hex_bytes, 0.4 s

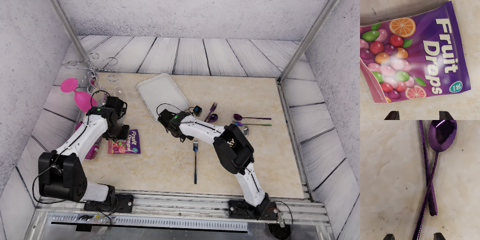R 61 862 469, 39 78 49, 79 0 -62, 33. L -268 817 393, -2 99 13, 100 3 -9, 31. Camera 927, 0 86 51, 100 0 0

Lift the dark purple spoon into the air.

69E78185C6DC874929A5D8007FD8007FE7F37E0A94
